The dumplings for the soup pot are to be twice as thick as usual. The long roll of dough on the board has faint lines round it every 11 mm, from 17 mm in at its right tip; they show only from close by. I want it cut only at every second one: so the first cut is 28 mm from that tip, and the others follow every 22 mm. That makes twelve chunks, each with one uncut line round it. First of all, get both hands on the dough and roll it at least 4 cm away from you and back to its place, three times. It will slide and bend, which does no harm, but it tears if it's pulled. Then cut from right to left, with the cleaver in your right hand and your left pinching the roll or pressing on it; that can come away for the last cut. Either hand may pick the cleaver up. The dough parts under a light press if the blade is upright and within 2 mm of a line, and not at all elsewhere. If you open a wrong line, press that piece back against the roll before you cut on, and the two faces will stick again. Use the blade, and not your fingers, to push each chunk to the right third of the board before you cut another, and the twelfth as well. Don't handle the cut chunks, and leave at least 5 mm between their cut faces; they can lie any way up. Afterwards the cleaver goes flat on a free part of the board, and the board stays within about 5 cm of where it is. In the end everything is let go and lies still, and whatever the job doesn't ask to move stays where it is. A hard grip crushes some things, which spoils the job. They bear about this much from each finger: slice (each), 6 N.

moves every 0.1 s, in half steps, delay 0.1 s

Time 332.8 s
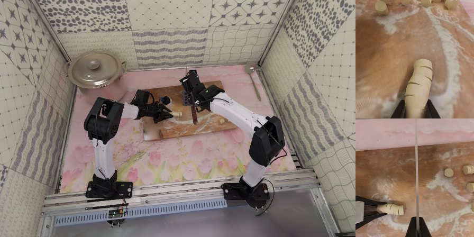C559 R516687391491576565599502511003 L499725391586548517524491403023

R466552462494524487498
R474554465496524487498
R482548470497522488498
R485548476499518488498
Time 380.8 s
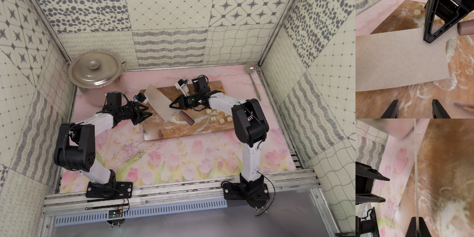C559 R496709394413549505545577545003 L472708385577548542551491415039

R496512485489494505498
R497500488494496503498
R499496494
R499496496
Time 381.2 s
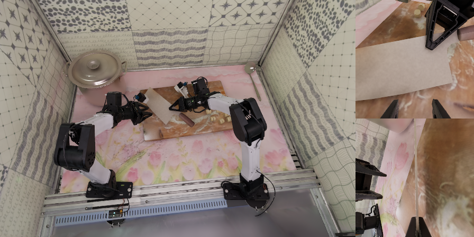C559 R496711392412547501543580543003 L472708385577548542551491415039

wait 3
R500504500
R502508500498500502498
R502520500
R502530502496500503498
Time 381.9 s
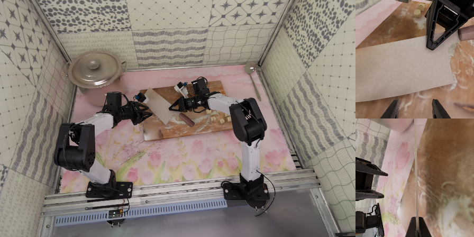C559 R496711392411546500542580542003 L472708385577548542551491415039

R501538504495500505498
R503540506495500505498
R503534506
R501526506
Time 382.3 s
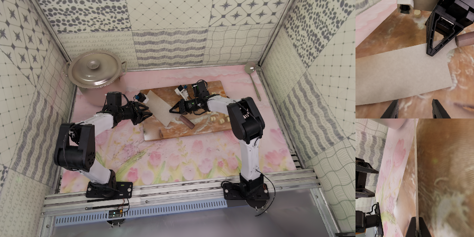C559 R497717392410545498540583539003 L472708385577548542551491415039

R501528506502502502520
R501532506502502500520
R505538511500502500515
R509538511
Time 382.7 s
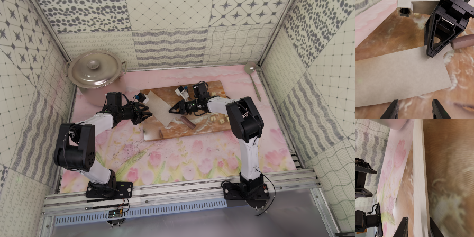C559 R497719392410543499539583540022 L472708385577548542551491415039

R516530518
R521522523
R526508531
R531496540
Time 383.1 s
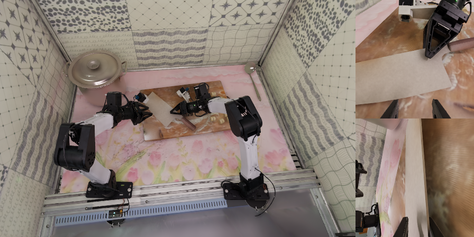C559 R499722394409542498539585537022 L472708385577548542551491415039

R529466542506500497500
R528446538506498497500
R523422525
R520406517
